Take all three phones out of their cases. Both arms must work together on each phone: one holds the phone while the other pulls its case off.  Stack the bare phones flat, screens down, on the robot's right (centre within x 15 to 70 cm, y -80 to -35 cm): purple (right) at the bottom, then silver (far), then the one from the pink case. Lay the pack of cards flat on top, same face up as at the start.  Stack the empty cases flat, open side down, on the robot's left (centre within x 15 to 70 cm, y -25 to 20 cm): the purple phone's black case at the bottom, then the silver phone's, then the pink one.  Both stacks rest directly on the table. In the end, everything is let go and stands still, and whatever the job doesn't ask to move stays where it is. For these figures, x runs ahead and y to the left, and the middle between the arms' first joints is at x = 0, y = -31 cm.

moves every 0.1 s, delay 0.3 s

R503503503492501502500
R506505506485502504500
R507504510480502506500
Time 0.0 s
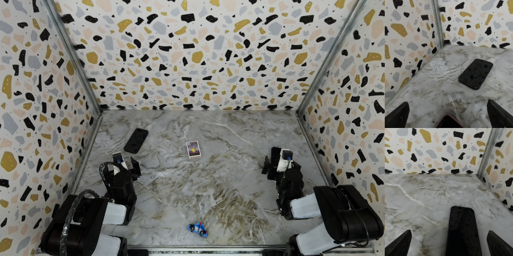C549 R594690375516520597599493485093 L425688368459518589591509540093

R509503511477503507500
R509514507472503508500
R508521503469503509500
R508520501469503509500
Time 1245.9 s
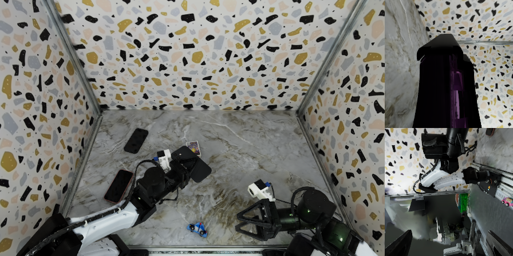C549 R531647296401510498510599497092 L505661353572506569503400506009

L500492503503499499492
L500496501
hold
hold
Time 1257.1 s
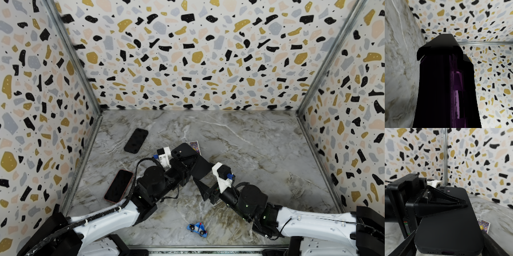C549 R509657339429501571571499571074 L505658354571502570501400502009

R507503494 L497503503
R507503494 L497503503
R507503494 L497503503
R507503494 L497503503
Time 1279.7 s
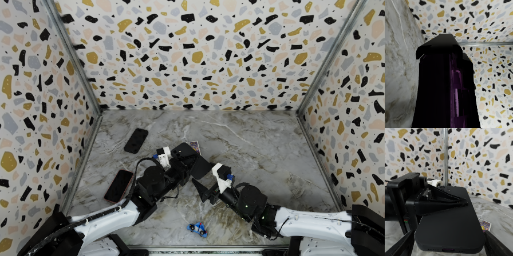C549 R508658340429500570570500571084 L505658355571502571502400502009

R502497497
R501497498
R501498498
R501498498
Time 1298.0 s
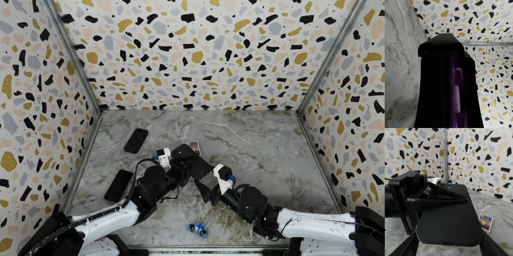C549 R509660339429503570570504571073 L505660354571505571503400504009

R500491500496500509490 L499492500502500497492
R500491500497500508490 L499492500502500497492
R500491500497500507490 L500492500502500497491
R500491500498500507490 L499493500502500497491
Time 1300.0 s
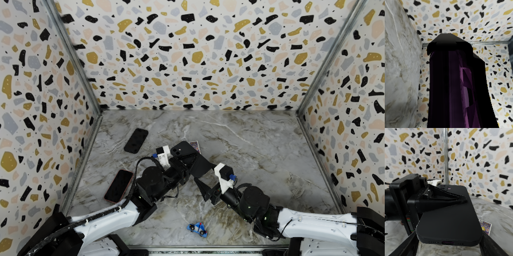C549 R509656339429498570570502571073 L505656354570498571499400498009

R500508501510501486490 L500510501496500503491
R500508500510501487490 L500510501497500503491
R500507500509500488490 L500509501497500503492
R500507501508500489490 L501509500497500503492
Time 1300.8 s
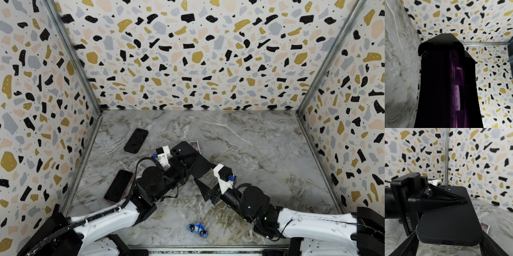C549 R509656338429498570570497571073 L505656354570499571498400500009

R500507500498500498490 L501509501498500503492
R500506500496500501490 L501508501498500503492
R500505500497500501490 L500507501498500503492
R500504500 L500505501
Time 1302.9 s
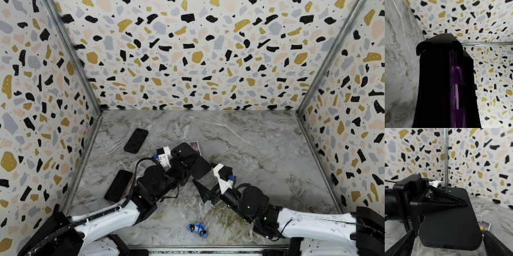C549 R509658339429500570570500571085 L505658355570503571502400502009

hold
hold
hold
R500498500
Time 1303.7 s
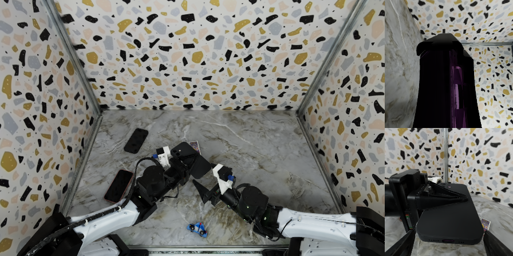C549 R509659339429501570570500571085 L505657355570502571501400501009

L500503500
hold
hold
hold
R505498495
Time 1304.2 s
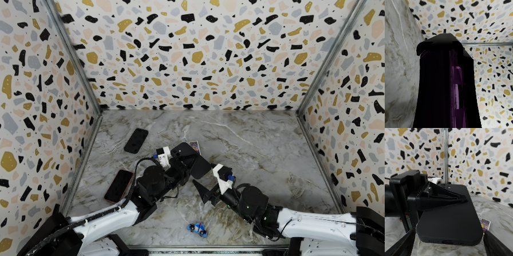C549 R509659339429501570570500571085 L505658355570503571501400502009

R509499491
R512500489
R509508491
R509517493498501496500
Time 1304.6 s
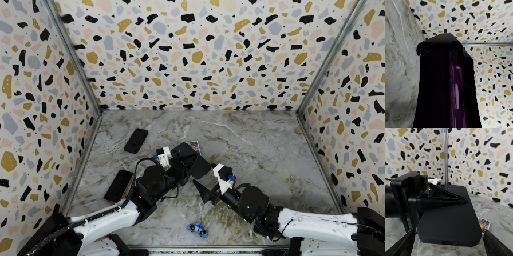C549 R510657338429500570570500571085 L505658355570503571502400503009

R509521495498502495500
R510520494498502495500
R510517494498502496500
R510516495498502496500
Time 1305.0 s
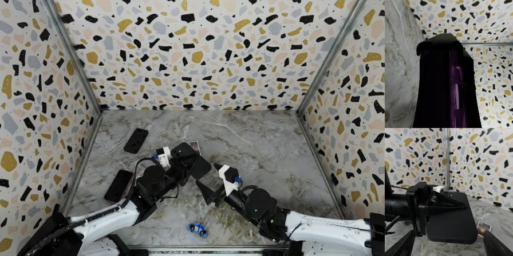C549 R512653335428497569569501572085 L505658355570503571502400503009

R510517496498502496500
R508518498498502496500
R505518499498502496500
R504518500498502495500
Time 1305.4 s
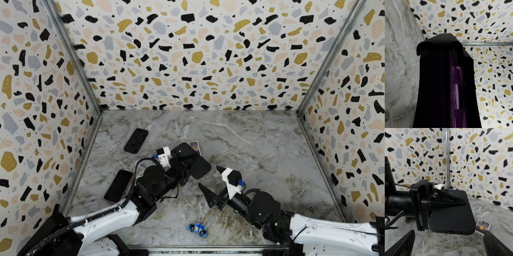C549 R514653333428496569569501572085 L505658355570503571502400503009

R503517500498502496500
R504517500498502496500
R503516500499501496500
R503513500499501497500
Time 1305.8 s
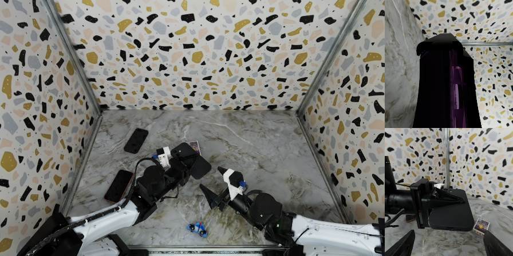C549 R514654332428497569569501572085 L505658355570503571502400503009

R502507501
R501503501
hold
hold
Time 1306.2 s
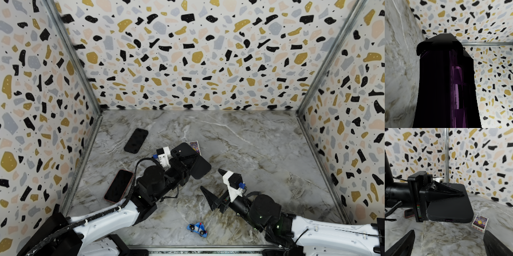C549 R515657332428500570570500572085 L505658355570503571502400503009

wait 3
R500500500493502503460
R500499500487504507460
R500497500481506510463
R499490501479507513483
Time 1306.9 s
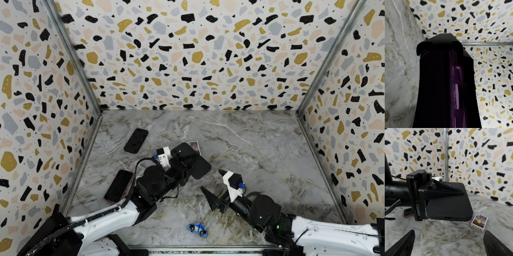C549 R516658332429500570570500571076 L505658355570503571502400503009

R500484502478508516491
R501484502477509516500
R502488502477509515500
R502489501476509515500
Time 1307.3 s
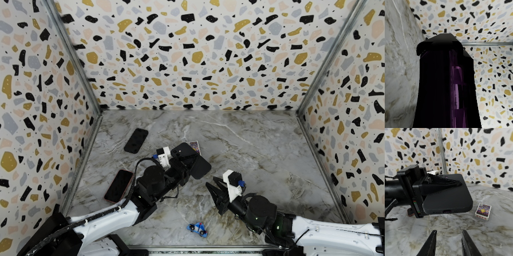C549 R515660332432508573573516566031 L505658355570503571502400503009

R503490501476508515500
R502491500476508515500
R502490500476508515500
R502490500476509514500
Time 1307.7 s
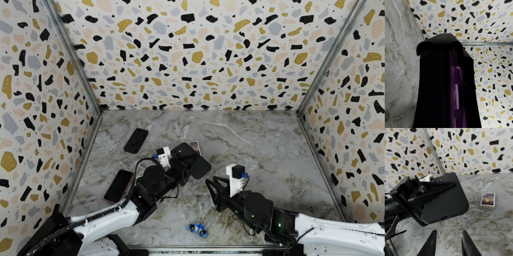C549 R515658333437516576574540554031 L505658355570503571502400502009

R502491499476508514500
R502493499476508513500
R502497499476508512500
R501497499475507512500
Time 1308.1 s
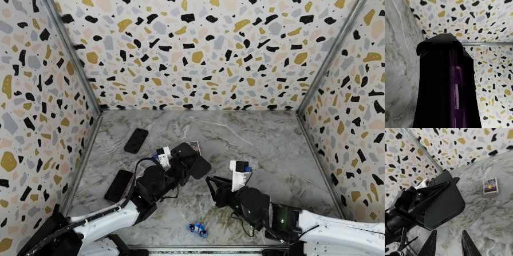C549 R516656333440524576571561537031 L505658355570503571502400502009

R500497498475507513500
R500496498475507513500
R500496498475507513500
R500496498475507512500
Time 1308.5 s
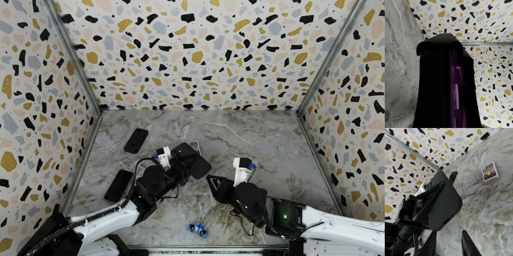C549 R516655333442533574564575516031 L505658355570503571502400502009

R501496498475506512500
R501496497475506513500
R501496496475506513500
R500495496475506513500
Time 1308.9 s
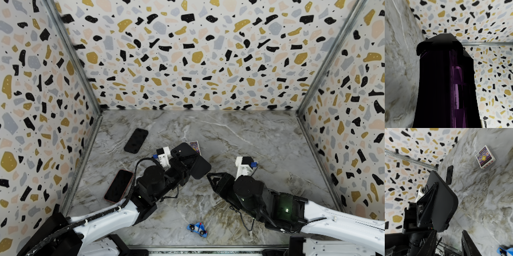C549 R516654334443542570554584493031 L505658355570503571502400502009

R497497498481504509500
R495499500487502506500
R494501501492500503500
R494499503496500502500
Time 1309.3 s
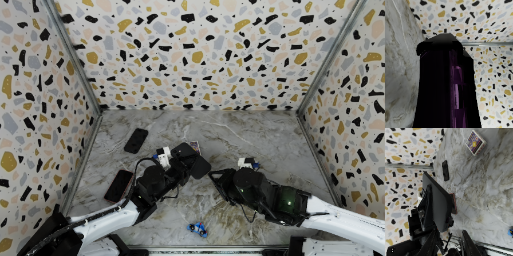C549 R517654334442550564542586471031 L505658355570503571502400502009

R494496504
R493495505
R494493505
R495490504500499503500
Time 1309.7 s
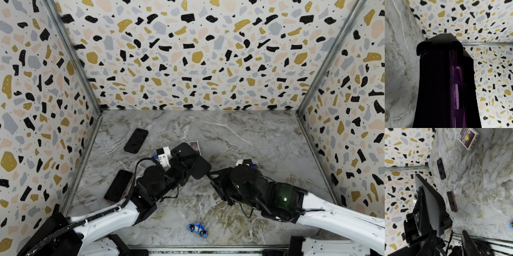C549 R516657334442554561539584463031 L505658355570503571502400502009

R496489503500499503500
R496489503501499503500
R496489503501499503500
R496488503501499503500
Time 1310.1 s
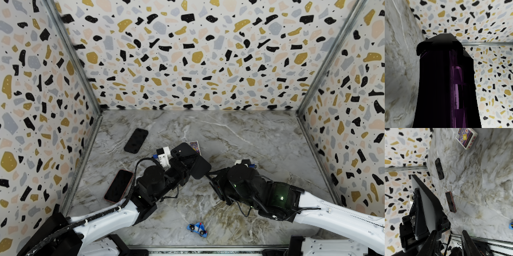C549 R515658335443556560540583461031 L505658355570503571502400502009

R496489502501499503500
R497491501
R498495500
hold
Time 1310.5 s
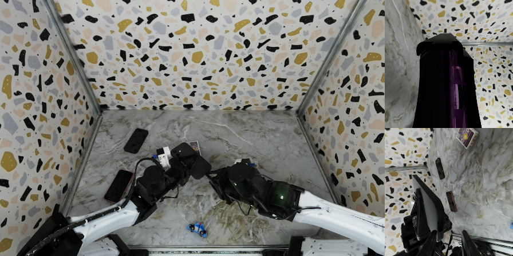C549 R515657335442555560539584461031 L505658355570503571502400502009

hold
hold
hold
hold
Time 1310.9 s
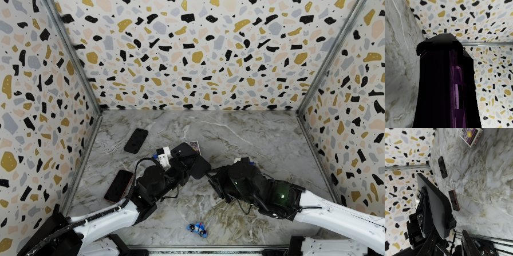C549 R514656335440554560538584462031 L505658355570503571502400502009

R499501502
R497503504
R495504505
R494505505
R493505505
R493504505
R495503504
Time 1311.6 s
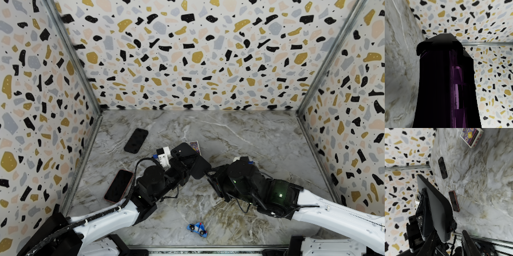C549 R513657337441554560538584462031 L505658355570503571502400502009

R497501502
hold
hold
hold
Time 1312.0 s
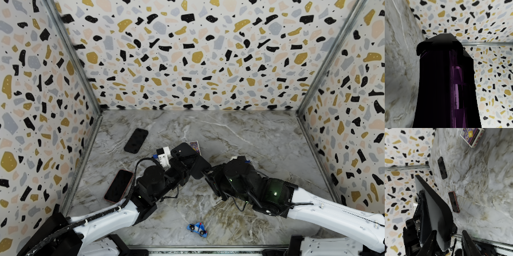C549 R512658338441554560538584462031 L505658355570503571502400502009

R500501500500500500495
R500501500500500500495
R500501500500500500495
R500501500500500500495
R500501500500500500495
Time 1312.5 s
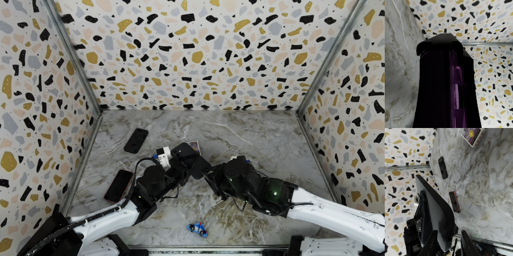C549 R512658338441553560538585462028 L505658355570503571502400502009

R500501500500500500495
R500502500500500499495
R501502500500500499495
R501502500499500499495
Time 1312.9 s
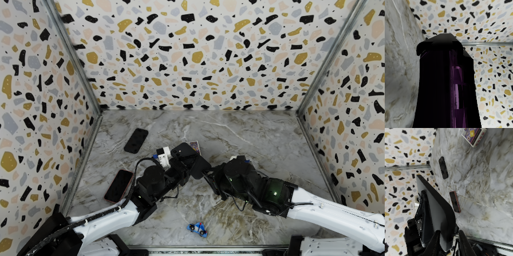C549 R511657338440553560538585463021 L505658355570503571502400502009

R501502499499500499495
R501502499499500499495
R501502499500500499495
R501502499500500499495
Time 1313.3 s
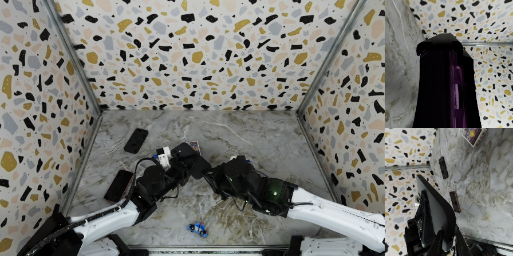C549 R511657338440553560538585463015 L505658355570503571502400502009

R501502499500500500495
R501501499500501500509
R501502499
hold
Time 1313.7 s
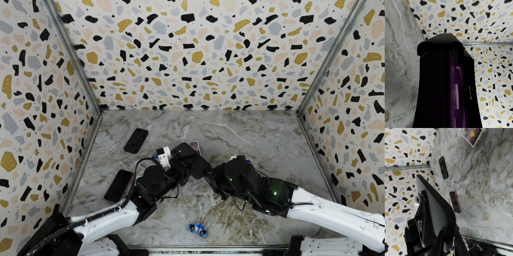C549 R511657338440553560538585463013 L505658355570503571502400502009

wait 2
R501502501
R502502501
R502501501
R502501501
R502502501
R501502501
R501501501
R501502501
R501501501
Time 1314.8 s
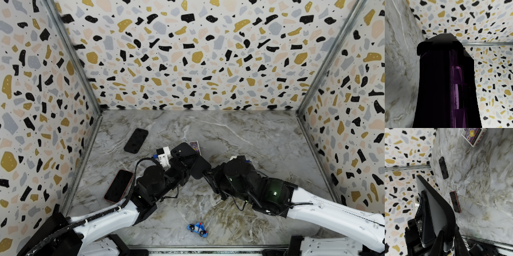C549 R511657338440553560537585462013 L505658355570503571502400502009

R501501500
hold
hold
hold
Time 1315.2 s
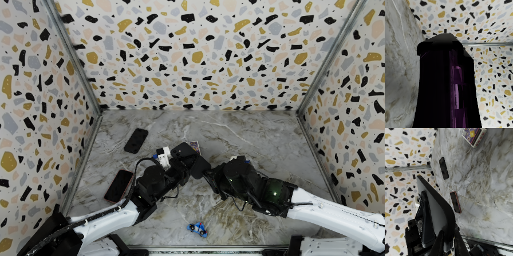C549 R511657338441553561537585462013 L505658355570503571502400502009

hold
hold
hold
hold
hold
R501501500499499499507
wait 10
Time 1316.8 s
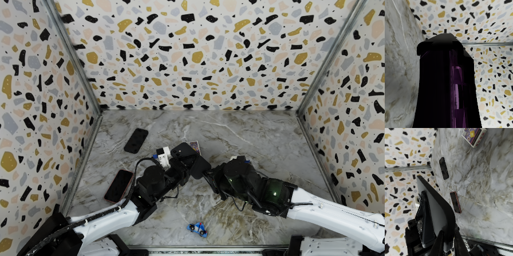C549 R511657338441553561537585462013 L505658355570503571502400502009

hold
hold
hold
hold
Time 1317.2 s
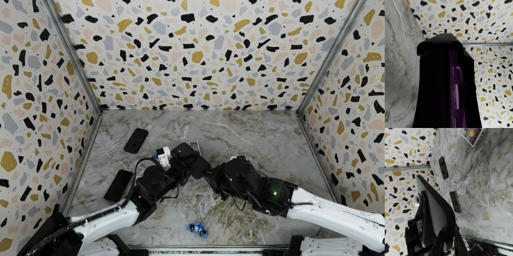C549 R511657338440553560537585462013 L505658355570503571502400503009

hold
hold
hold
hold
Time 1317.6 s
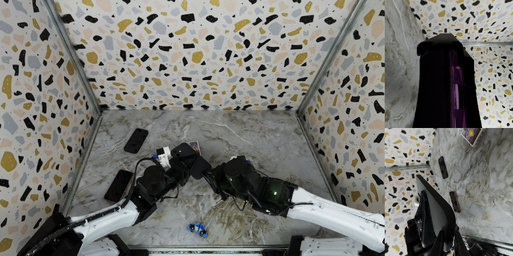C549 R511657338440553560537585462013 L505658354571503571502400503009

hold
hold
hold
R500500500501500500505
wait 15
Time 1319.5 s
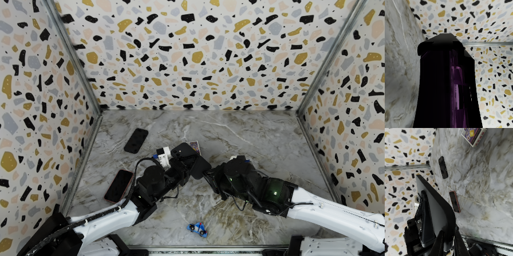C549 R511657338440553560538585463013 L505658354571503571502400502009

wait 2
R500501500499501500490
hold
R500501500499501500492
R501501500499501500495
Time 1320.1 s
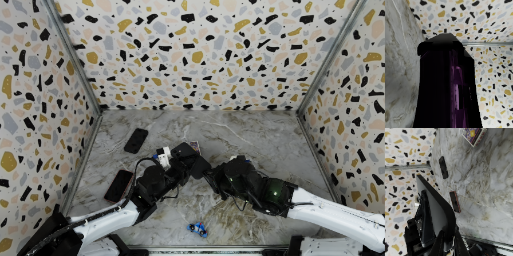C549 R511657338440553560538585463012 L505658355570503571502400502009

R500501500499501500495
hold
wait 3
R500501500499500499490
hold
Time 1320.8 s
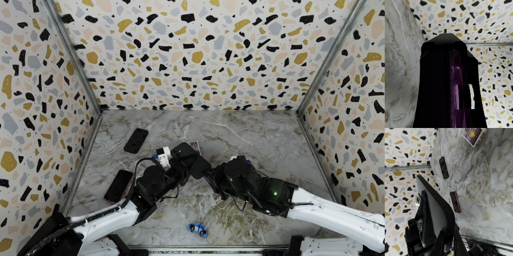C549 R511657338440553561537585463011 L505658355570503571502400502009

hold
hold
hold
hold
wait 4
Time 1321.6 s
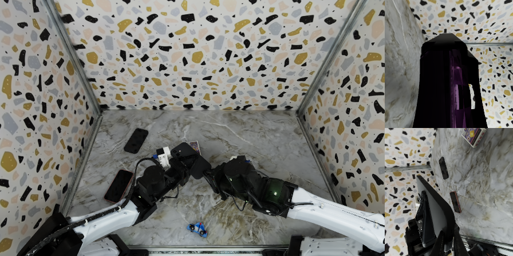C549 R511657338441553561537585462011 L505658355570503571501400503009

L500500500501500500514
L500500500501500500508
L500500500501500500505
R499497500
R499497500
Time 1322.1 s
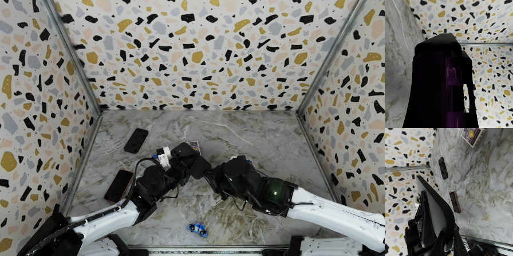C549 R512658338441554560538584462011 L505658354571503571501400503015

R499497500
R499498500
R499498500
R499498500
R499498500
R499498500
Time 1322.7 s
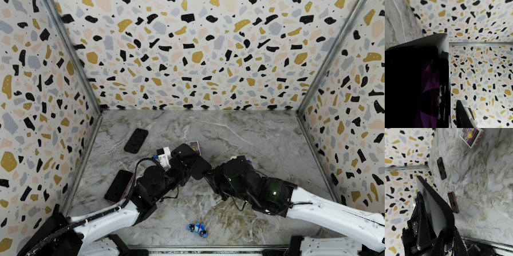C549 R512658338442555560539584462011 L505658354571503571502400503017

R499498500
R499498500
R499498500
hold
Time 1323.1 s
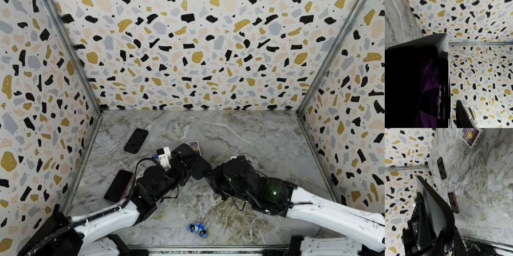C549 R512658338442555560539584462011 L505658354571503571502400502017

hold
hold
hold
hold
